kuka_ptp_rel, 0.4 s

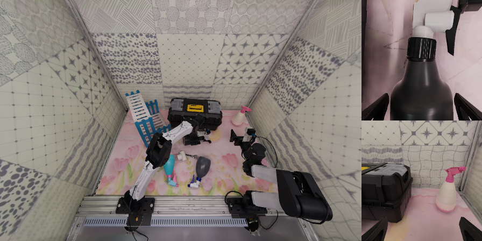R joints -5 80 16 63 -6 0, 376 -325 179, 100 0 -2, 0 -100 0, 94. L joints -41 139 122 -58 0 41, 403 -46 42, 18 -19 -97, -98 -15 -15, 88. Camera -46 61 801, 64 0 -77, 0 -100 0

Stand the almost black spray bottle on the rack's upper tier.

R: GRIP(93.8)
L: PTP_REL {A1 0.03, A2 -0.14, A3 -0.35, A4 0.34, A5 0.03, A6 0.00}
L: GRIP(89.5)
